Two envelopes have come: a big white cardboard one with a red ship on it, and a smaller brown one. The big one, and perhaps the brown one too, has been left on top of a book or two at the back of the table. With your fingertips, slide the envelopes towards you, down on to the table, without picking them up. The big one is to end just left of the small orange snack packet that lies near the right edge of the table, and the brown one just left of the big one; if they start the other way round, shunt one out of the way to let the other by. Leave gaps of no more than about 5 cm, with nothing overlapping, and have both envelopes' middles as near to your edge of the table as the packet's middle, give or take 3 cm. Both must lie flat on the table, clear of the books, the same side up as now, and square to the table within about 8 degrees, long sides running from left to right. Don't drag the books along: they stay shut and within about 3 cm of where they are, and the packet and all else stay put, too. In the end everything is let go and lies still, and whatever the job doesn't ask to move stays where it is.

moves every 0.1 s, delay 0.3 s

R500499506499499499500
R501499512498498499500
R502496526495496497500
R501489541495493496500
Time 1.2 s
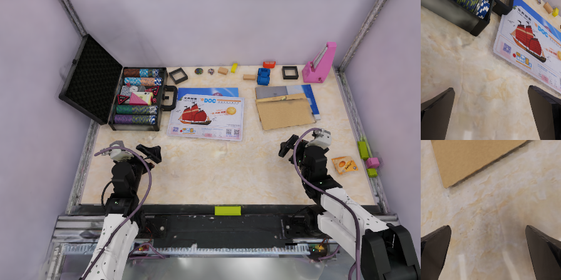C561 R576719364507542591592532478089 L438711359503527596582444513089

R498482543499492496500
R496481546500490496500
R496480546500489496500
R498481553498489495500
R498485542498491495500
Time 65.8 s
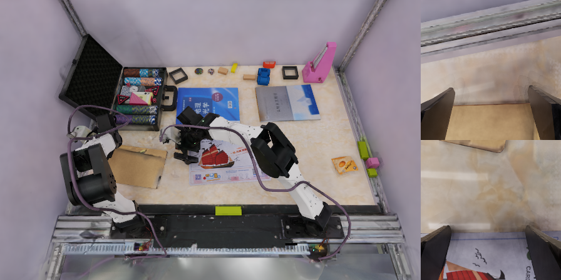C561 R472735366444583498498501600088 L382730363427567513519501598088

R554507505500512492500
R552507500500509493500
R552507497500506493500
R551507494500504493500
R551507492499503493500
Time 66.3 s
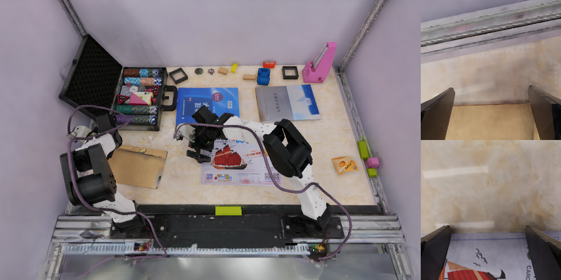C561 R487735367446584503507500600088 L382730363427567513519501598088

R550507490499501494500
R550506489499501494500
R550506488499500494500
R549506488499499495500
R548506487499499495500
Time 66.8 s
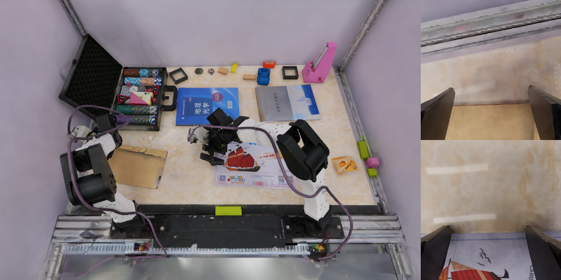C561 R500735363447585504507500600088 L382730363427567513519501598088

R547506487499498495500
R546506487499498495500
R543505488499497495500
R537505489499498495500
R533505490498498495500
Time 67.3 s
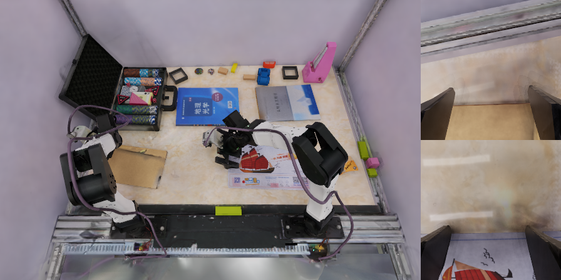C561 R513735360448585503504499600088 L382730363427567513519501598088

R530504490498499496500
R529504490498499496500
R528504490498500495500
R523504491498500495500
R522504491498500495500
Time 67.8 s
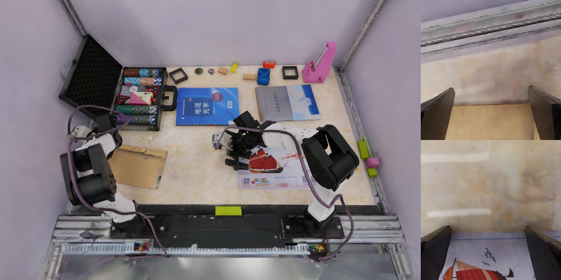C561 R520735358448585502502499600088 L382730363427567513519501598088

R522504492498500496500
R525504491497501496500
R523504492497501496500
R520504492497501495500
R516503492498501496500
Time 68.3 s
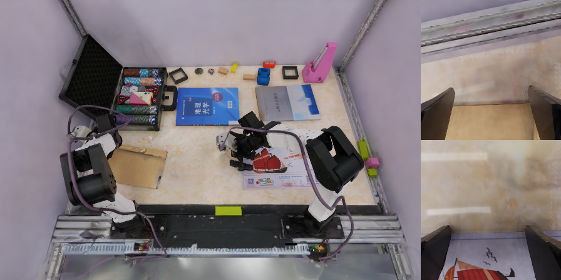C561 R523735358448585501500499600088 L382730363427567513519501598088

R515503492498501496500
R515503492498501496500
R514503493498502496500
R513503495498502496500
R509503497499502496500
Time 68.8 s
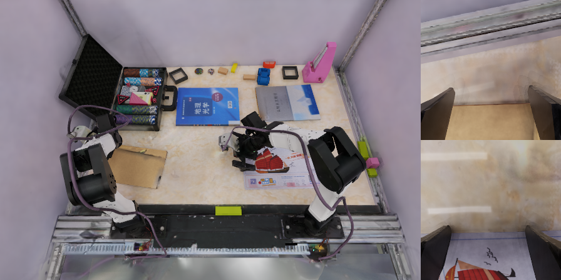C561 R524735357448585501500499600088 L382730363427567513519501598088

R506502499499501497500
R504502499
R503502499
R503502499
R503502499
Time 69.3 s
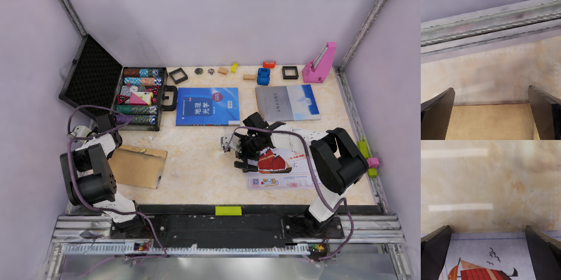C561 R527735356450586500501500600088 L382730363427567513519501598088

R502502499
R502502499
R502502499
R502502499
R502502499
R501502499
R501502499
R501502499
R501501499
R501501499
R501497499500500501500 L500502502501499500500
R501493499501500501500 L500505504
R501481499504500504500 L500511504
R501470499508500507500 L500515503501498500500
R500457503511503510500 L501515500
R496447512515506514500 L502514496500498500500
R498449524514513514500 L508510491499497499500
R504457529511519513500 L514508489498497498500
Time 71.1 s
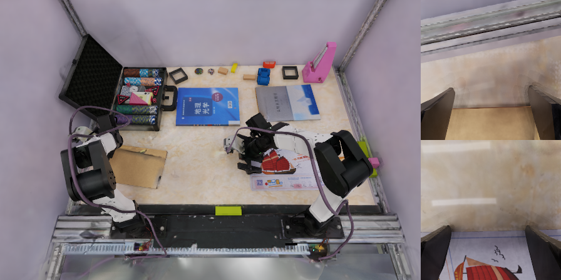C561 R532733353452588501503501600088 L382733364427568513519502598088

R508468531507524510500 L521507485498496497500
R510474532506526509500 L524507481497495496500
R509476533506527509500 L527507478496494495500
R510476536507527509500 L530507477496493494500
R510476539507527509500 L532507476496493493500
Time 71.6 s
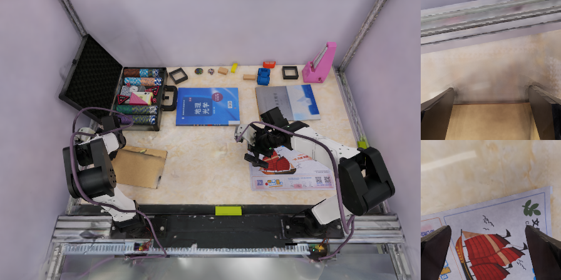C561 R539722359451585519528495596088 L385734364427567513517500599088

R510476541508527509500 L533507477496493492500
R508475544510527508500 L534508478496493490500
R508474547511527508500 L534508479496493489500
R508475550512528508500 L536509479496493488500
R509476552512528508500 L537509480496492487500
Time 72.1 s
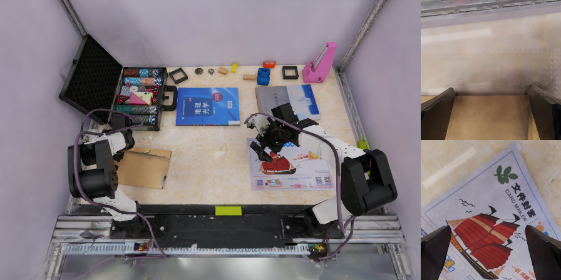C561 R550722364462587530560499580088 L392733362425566508511499599088

R510479552511528507500 L539510480496492486500
R510480552511528507500 L539510481496492485500
R511481553512528507500 L539511482495493485500
R512483553513528506500 L539511483495494484500
R512485552513527506500 L540511484494496484500
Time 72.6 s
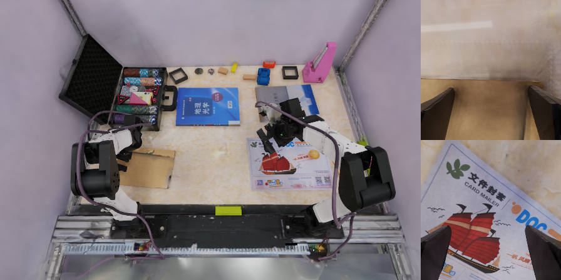C561 R560723372478589540586499550088 L402733360430571505505498600088

R511486552513526505500 L541511486494497484500
R509487551513523505500 L543510487494498484500
R507488550513521505500 L544510488494498484500
R505490547513518504500 L546510488495497483500
R503492545513516504500 L546510488495497483500
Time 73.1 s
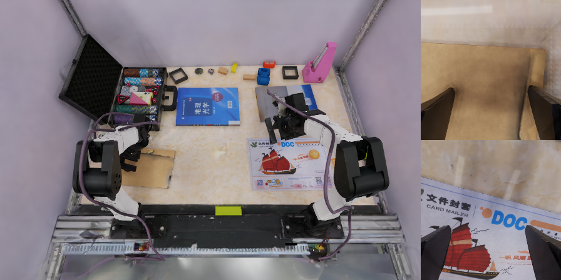C561 R569726379492590542598499522088 L412733360435576504504498600088

R499495542512511503500 L546510488495497483500
R496497540511508503500 L547510488495497483500
R493496538511504503500 L547510488495497482500
R491494537512502503500 L548510488495496482500
R491488536513500504500 L547510488494496482500
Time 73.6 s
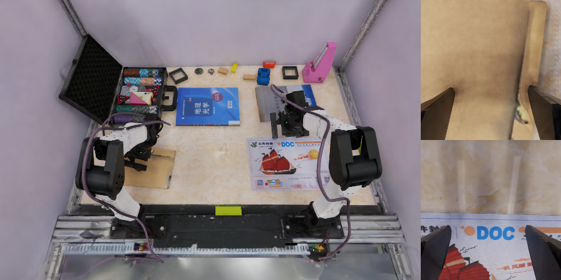C561 R574732383502592539600497503088 L424734360443582506507498600088

R490484536514500504500 L548510488494496482500
R490482536515499504500 L548510488494496483500
R489482535515499504500 L548510487494496484500
R489482535515498504500 L548509487494496485500
R489482534515498504500 L548509487494496486500
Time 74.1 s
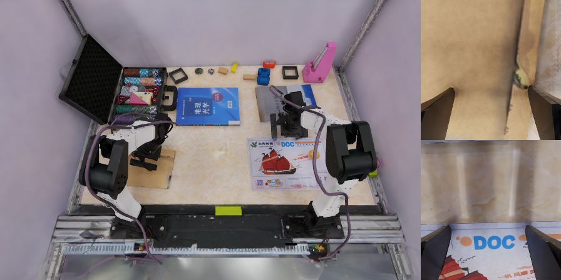C561 R574735383503593537600497500088 L437734360453588506509498600088

R490483532514498503500 L547509488494496487500
R491486526511499503500 L543509488494496487500
R494490518508499502500 L536509488495495488500
R495494511505499502500 L532508488495495489500
R497498505 L530508489495495490500
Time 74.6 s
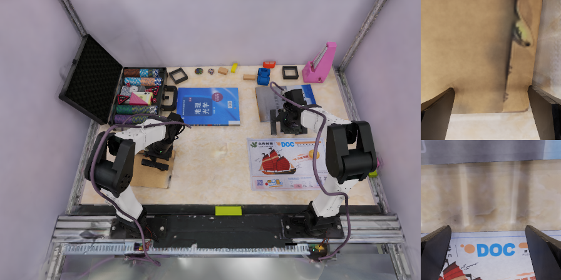C561 R573732389502590544600498499088 L448734360459591506511498599088

R498500501 L530508490495496490500
L527508490495496491500
R499501498 L523508490495496492500
R500501498 L522508491495497492500
R500501497 L522508491495497492500
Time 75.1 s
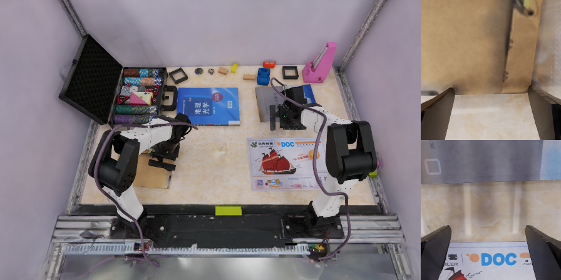C561 R572730393501587549600499500088 L454734359463593506510498599088

R500501497 L517504491496498495500
R500501498 L514504492496498495500
R500501498 L512504492495498496500
R500501498 L508504492495498497500
R500501498 L507504492495498497500
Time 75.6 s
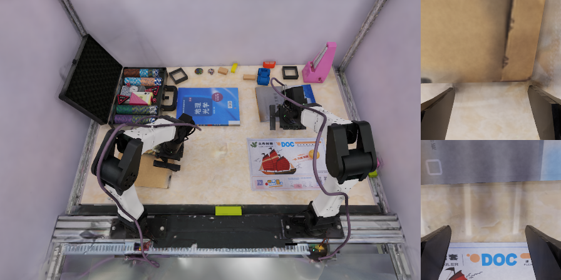C561 R572730393500587549600500500088 L460735359468594506509497600088

R500501498 L507504492496498497500
R500501498 L507504492496498497500
R500501498 L506504492496499497500
R500501498 L505504493496499498500
R500501498 L503503493497499499500
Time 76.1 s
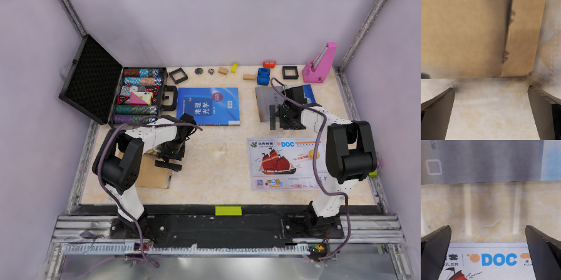C561 R572730393500587549600500500088 L460736359468595505509498600088

R500501498 L502503493
L502503494
L501503494
L499503495
L499503495
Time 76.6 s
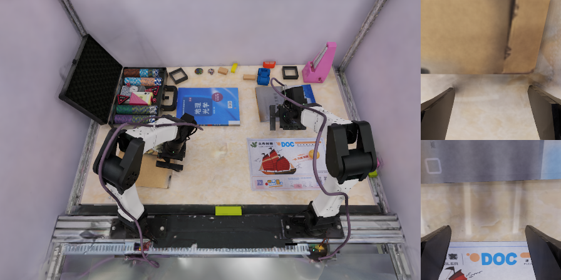C561 R572730392501587548600499500088 L462736358470595503507499600088

L499503495
L499503495
L499503495
L499503495
L499503495
L499503495
L499503495
R503502499 L499499495499500499500
R506503499 L499496495500500499500
R511504497 L499487495503500497500
R517504497 L499478495506500495500
R520503498 L495466495511501494500
R523500501 L490455500517501494500
R520497504504500500500 L475457504520501497500
R517495505505499500500 L461464505520500501500
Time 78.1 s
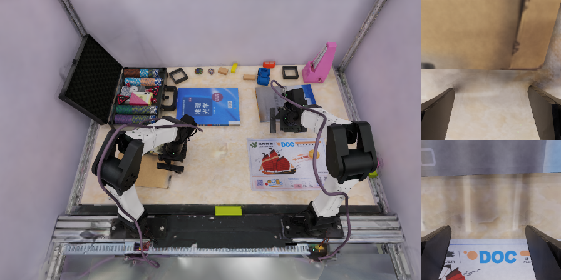C561 R576733389501589545600499499088 L463733356475597505507497600088

R515494506505499500500 L449474504519500505500
R511492506505498500500 L456482506515500507500
R511491507505499500500 L455484508515502511500
R512491507505499500500 L453485510515502513500
R514492506505499500500 L443486508516501516500
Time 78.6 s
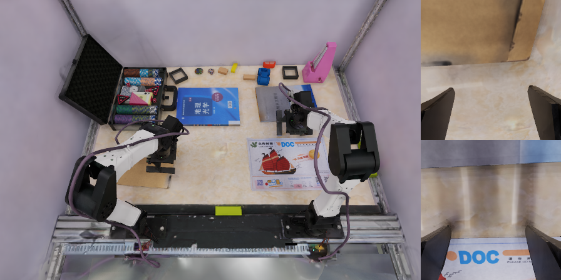C561 R580735388501590544600499499088 L453724354480596520503481598088

R513492506505499500500 L450485508515500514500
R512494505505499500500 L451484509513501516500
R511494506506499500500 L449486509511501518500
R512496505505499500500 L440489507510499521500
R511496505505499500500 L449489505509499519500
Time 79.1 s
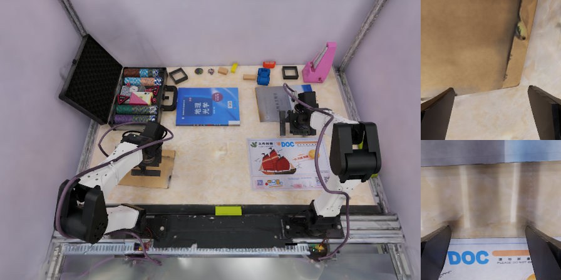C561 R583735388501590544600500499088 L440722355472591531504469595088

R509499505504499500500 L449487506507500520500
R506501504504499500500 L447488508504500521500
R505503504503500500500 L439490506501499522500
R505504503 L448490504501499520500
R505504501 L449493504497501519500
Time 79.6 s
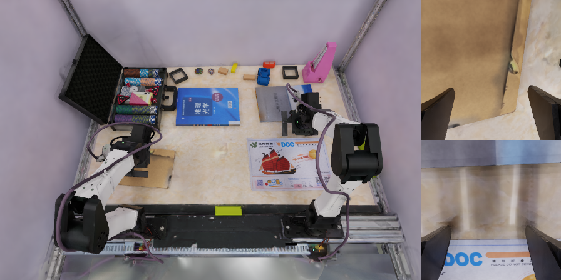C561 R585735388500589546600500500088 L427722355460585533506466594088

R505505497 L448496504493501518500
R505505495 L440499503490500518500
R505505494 L450495503493500516500
R505505489 L452495507493502514500
R504506484 L450495510492503512500
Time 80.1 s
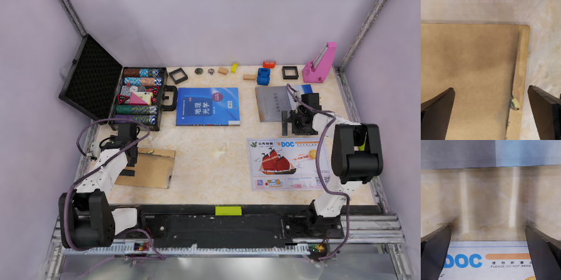C561 R585735389501587549600499500088 L411725355449582525507475597088

R504506482 L451496510491501511500
R499506478 L459499510492502509500
R494505478497500500500 L470500511493503507500
R490505477496500500500 L477500510495503506500
R486505477496500500500 L480500509496502505500
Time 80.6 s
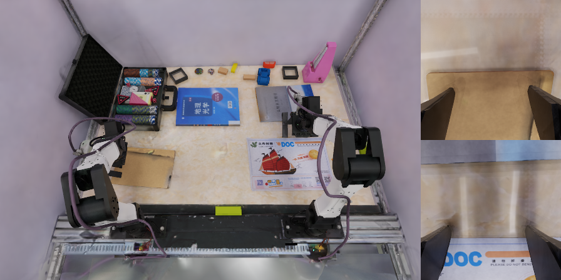C561 R585735387500586551600499500088 L399732354446583512508491599088

R485505478496501500500 L482502507497501504500
R486504478497501500500 L483506506497499503500
R491501483 L483508505498499503500
R495498488499502500500 L484510504498498503500
R500500500500500500500 L500500500500500500500
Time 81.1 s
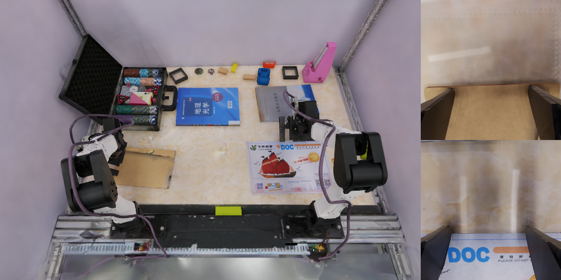C561 R580735382500586551600499501088 L397734356447584507513500599088

R500500500 L500500500
L502495499
L500495498
R501497502 L499492498
R501493504502500500500 L499489498500499502500
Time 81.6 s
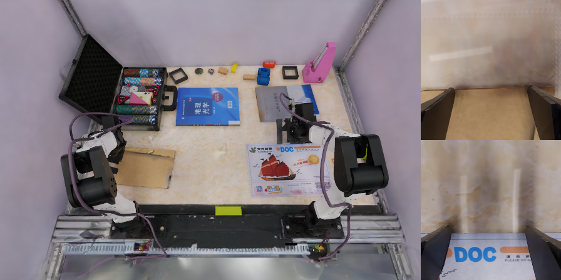C561 R578735380500586550600500501088 L396734357447584507512500599088

R501484505505500500500 L494487498500498504500
R501475507508500500500 L490485499500497505500
R502460506513501501500 L485486500500497506500
R503450504517501501500 L480487501500497508500
R510450493515503501500 L481489502500498508500
R517456485512506500500 L482490502500498508500
R523463479509508500500 L482492501500498508500
R529475473504511500500 L482493501500498507500
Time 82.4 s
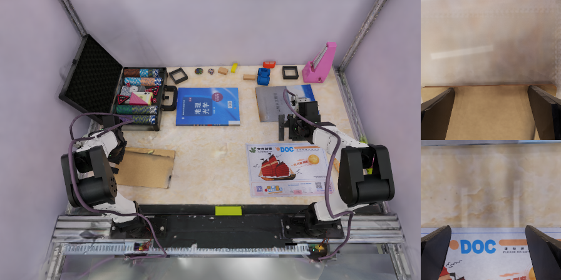C561 R579721380499577564600501501088 L397734357447585506511501599088

R533483468501512500500 L483495501500498507500
R536488465499513499500 L482496501500498508500
R527494473498510499500 L483496501500498508500
R526497473496510500500 L483497501500498508500
R525500474495510500500 L483499501500498507500
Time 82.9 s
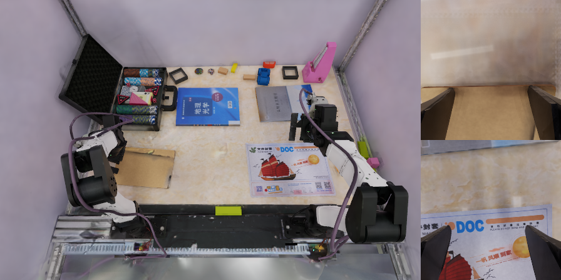C561 R587710372506572569600501491088 L397734357447585505511501599088

R527502472495510500500 L483500501500498507500
R525501474496509500500 L483500501500498507500
R517501481497506500500 L483501500500498507500
R513502485497504500500 L483502500500499507500
R510503487497503500500 L484502499500499507500
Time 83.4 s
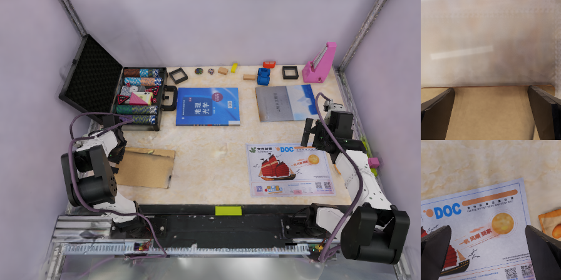C561 R597709363515574565597500478088 L397734357447585506511500599088

R510502488497502500500 L484503498500498507500
R510501489498502500500 L484503498500498507500
R509500490498502500500 L484504498499498507500
R509500491 L484504498499498507500
R508500492499501499500 L484505498499499507500
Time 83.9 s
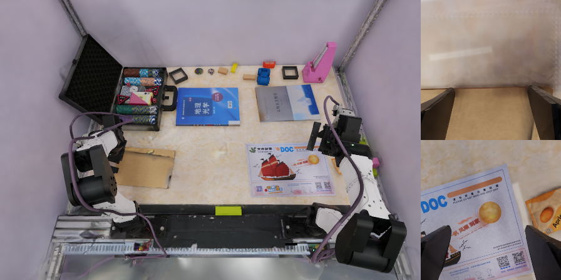C561 R601709358518577562596500472088 L396734358446584506511500599088

R508499493499501499500 L484505498499499507500
R505500495 L484505498499498507500
R504500497 L484505498500498507500
R503500499 L484505498500498507500
R503500499 L484505498499499507500
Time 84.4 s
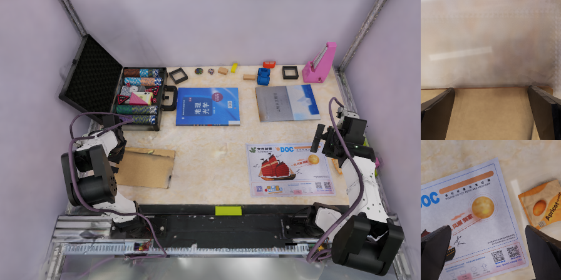C561 R603709355520578560595500469088 L396734358446584506511500599088

R503499500 L484505498499499507500
R503499499 L484505498499498507500
R502499500 L484505498500498507500
L484505498500498507500
L484505498499498507500
L484505498499499507500
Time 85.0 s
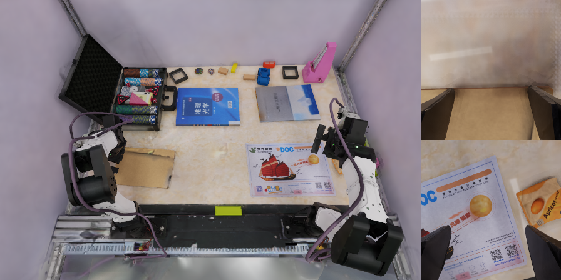C561 R604709355520578560595499470088 L396734358446584506511500599088

L484505498499499507500
L484505498499499507500
L484505498499498507500
L484501498499498506500
L484498498499498505500
L483491498499498503500
L483485498499498502500
L483478498499499500500
L485472498499500500500
L487473500
L489477499
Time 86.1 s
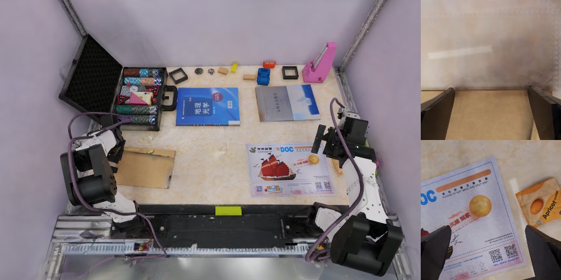C561 R603709355520578560595499470088 L395734358448585505509500600088

L489481497500501504500
L489483497500501504500
L488482499501501505500
L487482500501501505500
L488483501502500505500
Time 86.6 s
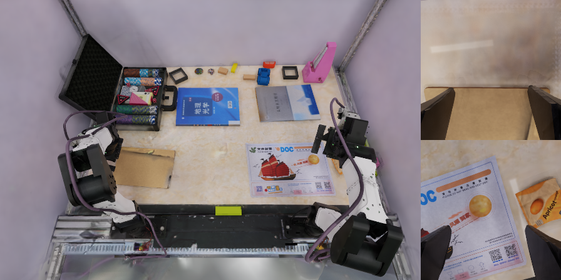C561 R603709355520578560595499470088 L395732358451587503509501600088

L490485502502500505500
L493492500500500504500
L496498498499500503500
L497501498
L499501499
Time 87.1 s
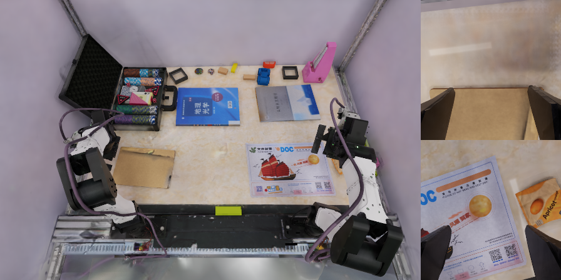C561 R603709355520578560595499470088 L392727358449586506510499599088

hold
hold
L501502500
L501502500
L501502500
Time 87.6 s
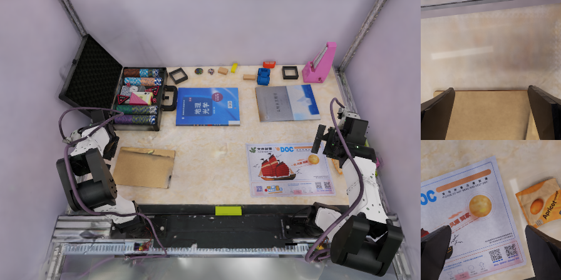C561 R603709355520578560595499470088 L392727358447585505510501599088

L501502500
L501502500
L501502500
L501502500
L501502500
L501502500
L501502500
hold
L501502500
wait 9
L499503503
L498506505502500500500
L497511507
L497514508503501501500
L497516507
L498517505
L499514503501501500500
L499511502
